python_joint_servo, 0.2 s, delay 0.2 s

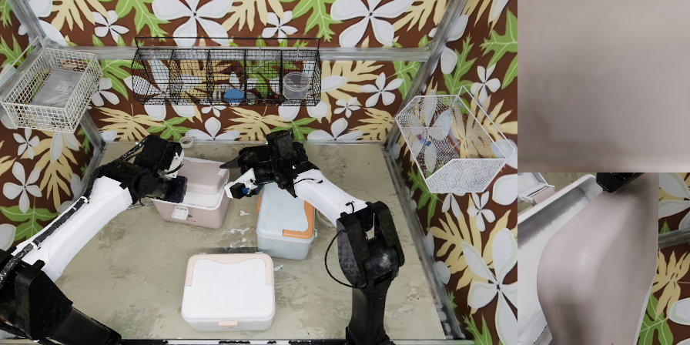R joints 23 111 86 -10 -49 -93, 413 29 209, 16 91 -38, 48 26 84, 63. L joints -23 91 83 -52 -6 -12, 372 166 201, 49 -10 -87, -19 -98 0, 30. Camera -106 -59 876, 63 0 -78, 0 -100 0
right.servo_j([0.407, 1.938, 1.508, -0.178, -0.863, -1.619])
right.gripper.move(0.063)
left.servo_j([-0.410, 1.587, 1.454, -0.903, -0.108, -0.202])
left.gripper.move(0.030)

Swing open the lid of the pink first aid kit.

right.gripper.move(0.064)
left.servo_j([-0.405, 1.604, 1.490, -0.924, -0.109, -0.205])
left.gripper.move(0.026)
